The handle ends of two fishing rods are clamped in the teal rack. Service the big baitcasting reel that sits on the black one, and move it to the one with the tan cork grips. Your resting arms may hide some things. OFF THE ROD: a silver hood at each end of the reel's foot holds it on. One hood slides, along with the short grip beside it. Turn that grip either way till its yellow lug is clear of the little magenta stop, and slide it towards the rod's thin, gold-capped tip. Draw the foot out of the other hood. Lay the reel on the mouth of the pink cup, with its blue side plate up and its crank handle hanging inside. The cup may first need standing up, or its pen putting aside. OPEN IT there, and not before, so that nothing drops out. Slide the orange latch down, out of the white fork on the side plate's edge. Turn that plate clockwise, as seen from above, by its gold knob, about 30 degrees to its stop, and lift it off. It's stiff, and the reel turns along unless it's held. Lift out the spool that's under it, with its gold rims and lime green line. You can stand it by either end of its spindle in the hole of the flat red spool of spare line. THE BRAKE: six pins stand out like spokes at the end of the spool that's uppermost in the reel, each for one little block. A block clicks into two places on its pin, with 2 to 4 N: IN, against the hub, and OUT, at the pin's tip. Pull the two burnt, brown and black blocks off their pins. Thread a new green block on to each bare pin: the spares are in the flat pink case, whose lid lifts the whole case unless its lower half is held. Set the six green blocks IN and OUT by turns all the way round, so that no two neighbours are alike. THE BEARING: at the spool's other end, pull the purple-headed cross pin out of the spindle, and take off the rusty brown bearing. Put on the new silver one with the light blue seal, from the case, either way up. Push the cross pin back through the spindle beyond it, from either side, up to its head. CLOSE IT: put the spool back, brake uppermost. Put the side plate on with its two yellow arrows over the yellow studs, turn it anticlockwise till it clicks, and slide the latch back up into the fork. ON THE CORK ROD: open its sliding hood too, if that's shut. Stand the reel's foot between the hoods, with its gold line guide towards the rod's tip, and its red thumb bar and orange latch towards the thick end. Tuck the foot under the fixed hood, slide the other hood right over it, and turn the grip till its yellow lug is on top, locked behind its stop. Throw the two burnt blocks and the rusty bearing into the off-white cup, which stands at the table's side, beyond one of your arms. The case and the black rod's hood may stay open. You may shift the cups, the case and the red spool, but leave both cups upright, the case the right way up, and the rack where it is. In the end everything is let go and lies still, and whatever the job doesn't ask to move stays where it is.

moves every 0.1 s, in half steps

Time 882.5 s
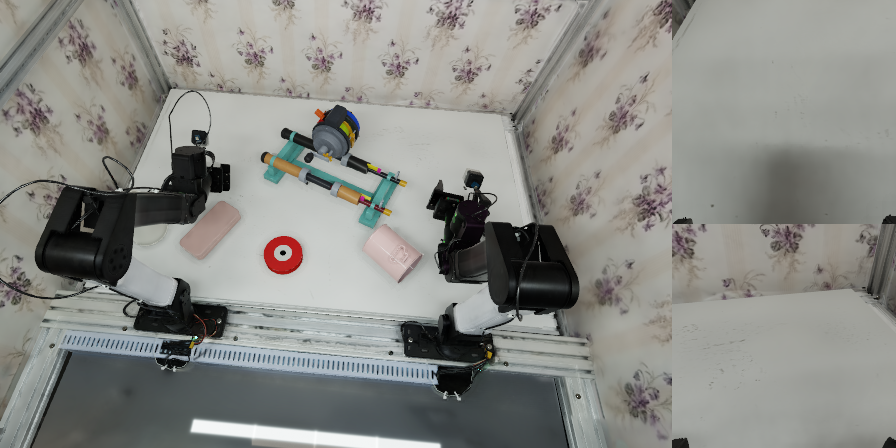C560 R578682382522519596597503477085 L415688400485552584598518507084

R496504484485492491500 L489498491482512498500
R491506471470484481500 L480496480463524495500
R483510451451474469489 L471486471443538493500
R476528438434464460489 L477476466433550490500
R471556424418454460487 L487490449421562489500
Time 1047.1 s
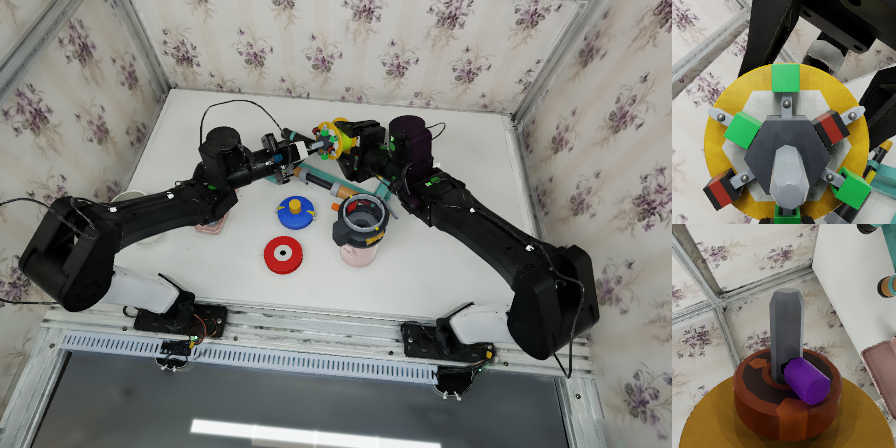C560 R501640381431526568496592461060 L490643379588505547534563430010

hold
R500500500500500500490
hold
R500500500500500500504
L504494496
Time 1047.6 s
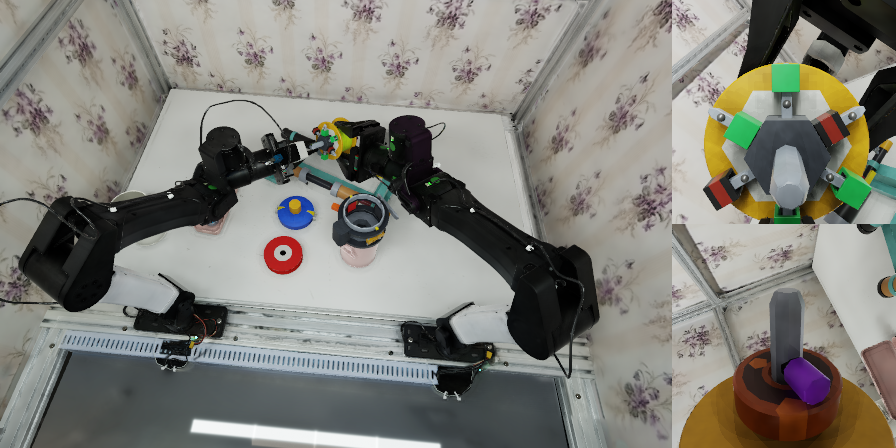C560 R501640381431526568496592461060 L490643379588505547534563430010

R500500500500500500490 L509488493
L513482491
R500500500500500500504 L515478489
L511480487
L505484489
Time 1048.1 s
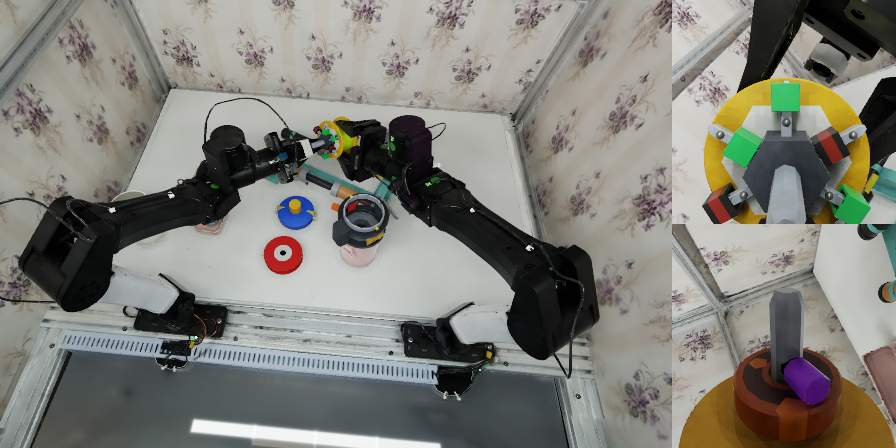C560 R502640382432526569496592461060 L492642379587505548535563430010

R498500496498498500490 L503488490
R498500496 L503488490
R498500498500498500504 L501490492
L501492492
R498500498500498500490 L501492492
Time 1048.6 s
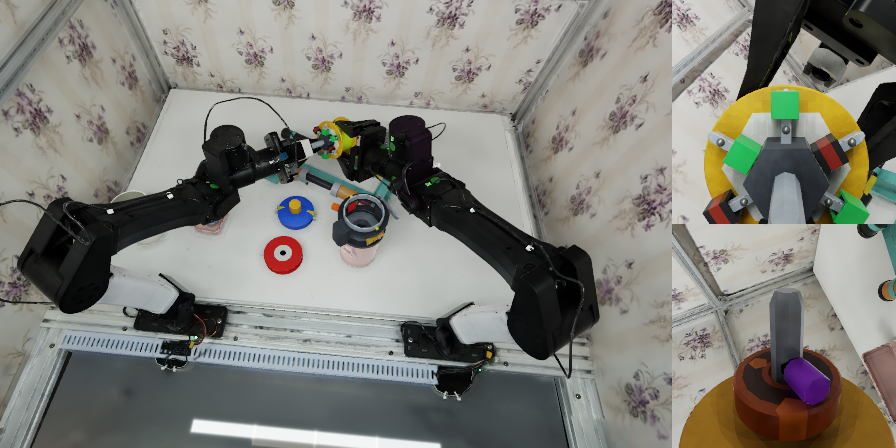C560 R502640381432526568496592461060 L492641379588505548534563430010

L501492494
R500500500500500500504 L502492496
L502492496
R500500500500500500490 L502492498
L502492498
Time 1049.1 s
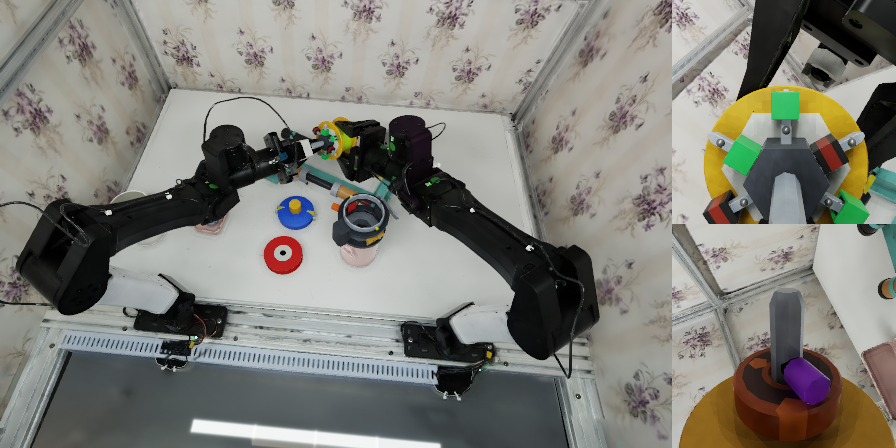C560 R501639381431526568496592461060 L492641378588506548534563430010

R500500500500500500504 L502494498
L502494498
L502494498
R500500500500500500490 L502494498
L502494498
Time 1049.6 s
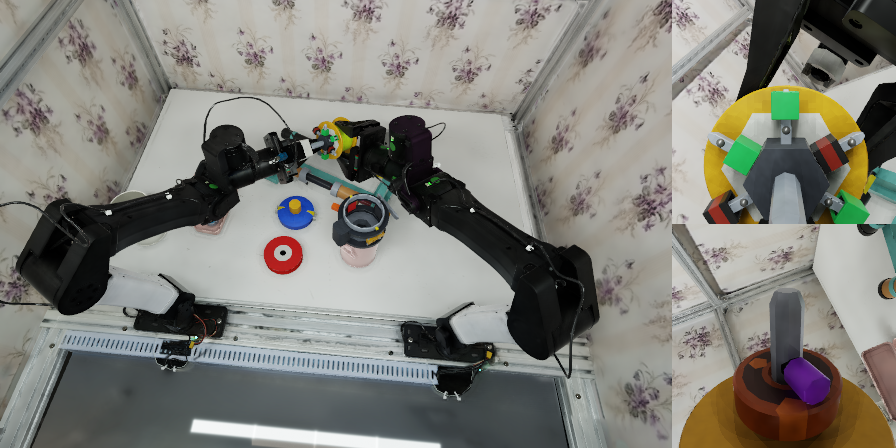C560 R501639381431526568496592461060 L492641378588506548534563430010

R500500500500500500504 L502494498
L502494498
R500500500500500500490 L502494498
L502494498
R500500500500500500504 L502494498
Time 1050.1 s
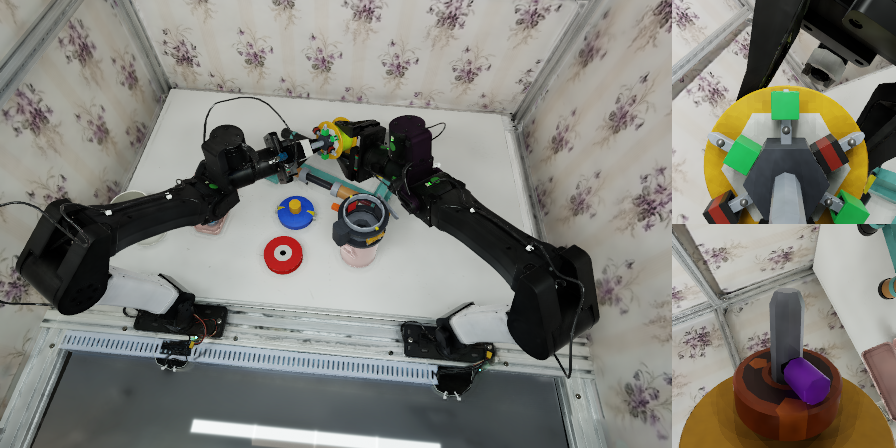C560 R501639381431526568496592461060 L492641378588506548534563430010

L502494498
R500500500500500500490 L502494498
L502496498
R500502500500500500504 L502496498
L502496498
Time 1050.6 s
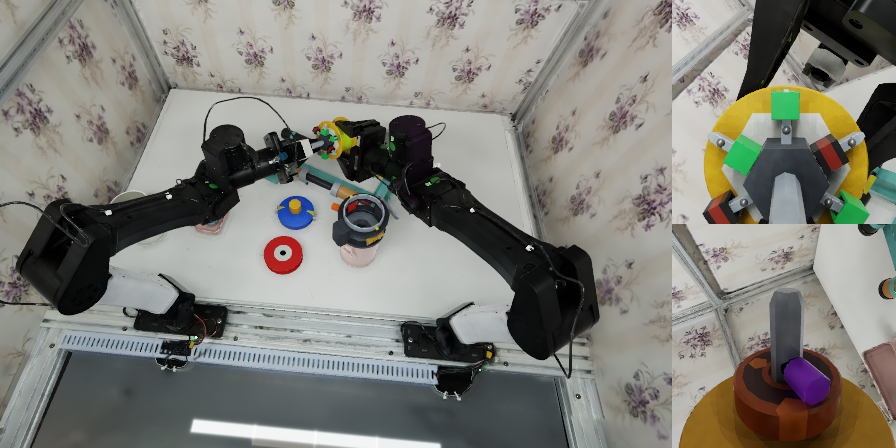C560 R501639381431525568496592461060 L492641378588506548534563430010

R500502500500500500490 L502496498
L498498502
R500502500498500500504 L494502505
L494502505500500500512
R500504500498500500490 L494502503500502500512
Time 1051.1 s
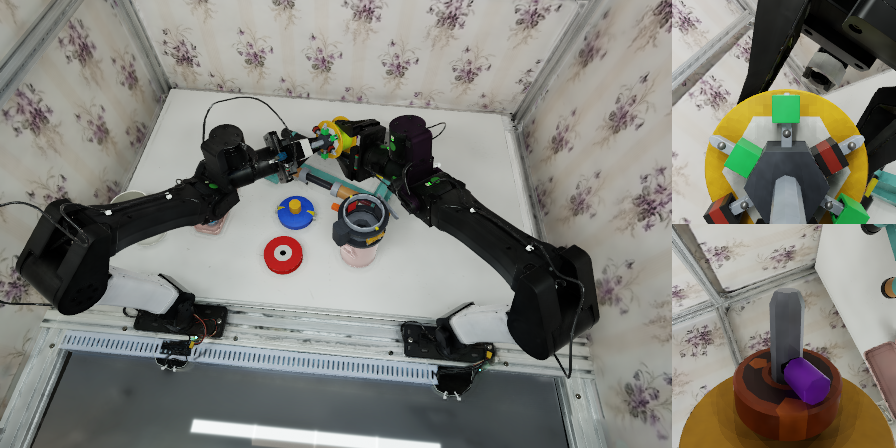C560 R501639381431525568496592462060 L492640378588504547534563431016

R502504500 L494506505498500500509
R502504502498502498504 L493510507
R502506502 L491512509496496502500
R502506502498502498490 L491514509496496502500
R502506502 L491514509496496502500
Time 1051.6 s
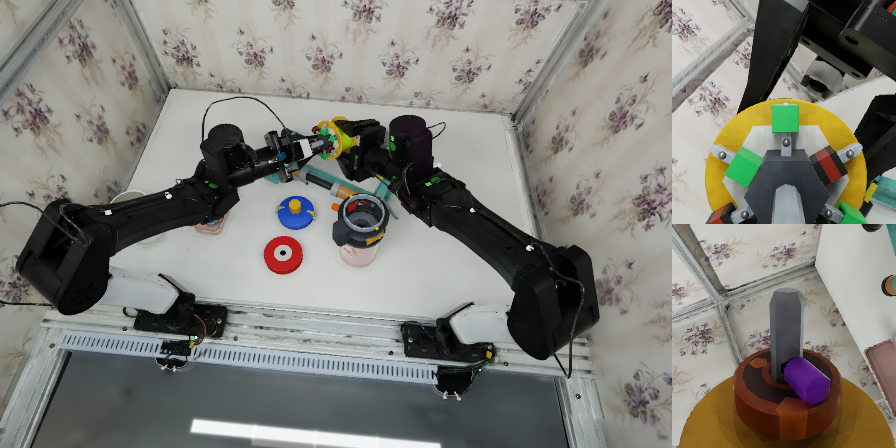C560 R501639381430525567496592462060 L492640378589504546533564431021

R502506502498502498504 L493512507
R502504502 L476512496
R502504500498502498490 L456512486
R502504500 L443508475477492494500
R502502502500500498504 L439508470459488488500
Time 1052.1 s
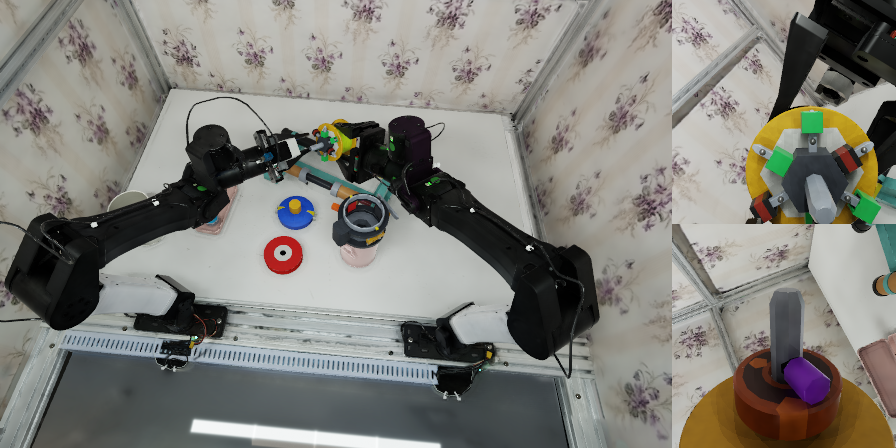C560 R501641381431527567497591459060 L486634375589499547537563432021

R500494502 L449524471428486479500
R500488504504500502490 L456546476405484475500
R500486504506500503490 L463562487387482473500
R500486502506500503504 L466568497379480471500
R500486502506500503500 L471566509375478470500
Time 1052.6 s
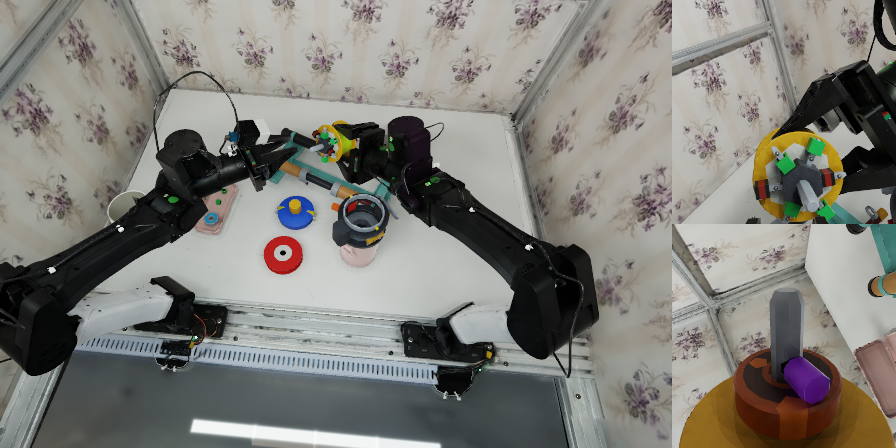C560 R501641381431528567497591459060 L480630367587501550548519415021

R500486502 L475556514376476468500
R500488502504500502490 L478540518380474467500
R500492502 L480536520382474467500
R500494500502500502504 L484536522388474468500
R500494500 L488542523393476470500
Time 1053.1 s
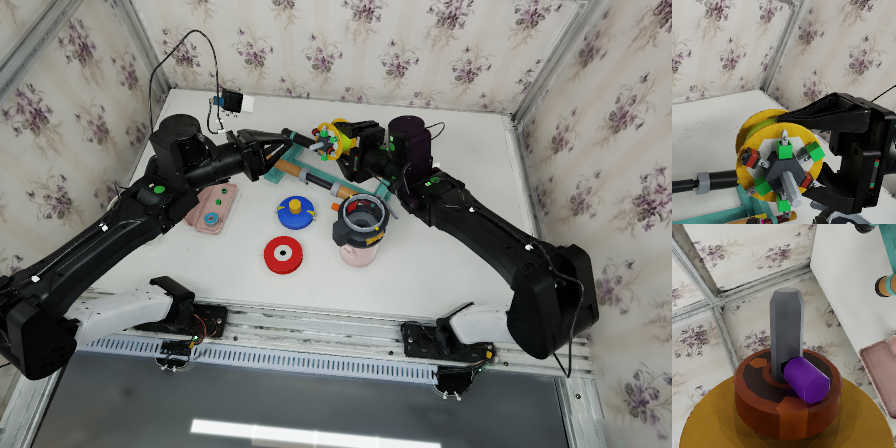C560 R501640381431526567497592461060 L478627368584512552552456427021

R502496500 L495546529389476470500
R502500500500500500490 L499546534387476471500
L506538540387476469500
R500500498498500500504 L512536543386476467500
L522542540399480471500
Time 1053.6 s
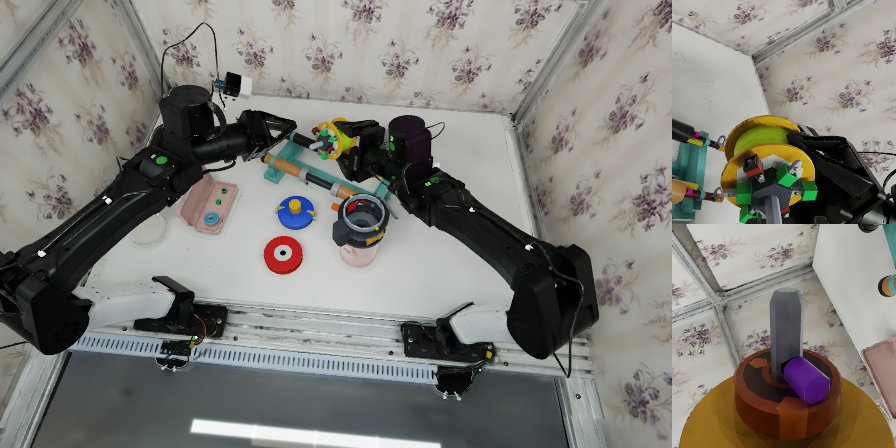C560 R501640381430525567496592461060 L480626375583523551541414471021

R500500498498500500490 L529548535412484478500
L533556529437488490500
R502500500498500500504 L537556527457490496500
L526550516474494502500
L511538513484492504500
